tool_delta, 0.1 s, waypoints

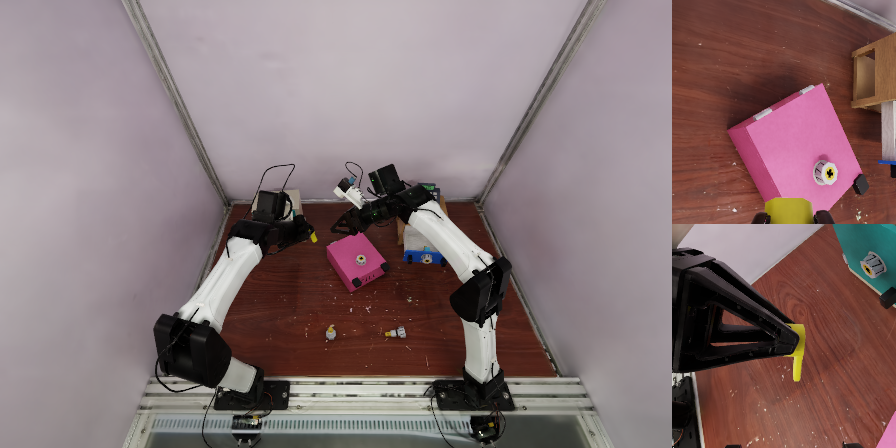R -5 590 490, -85 53 5, 35 50 79, 43. L -97 625 498, 44 69 57, 84 -54 -1, 21. Camera 873, -1 77 64, 100 2 0

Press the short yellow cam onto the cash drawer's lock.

R495513525498498500500 L513510498495505502479
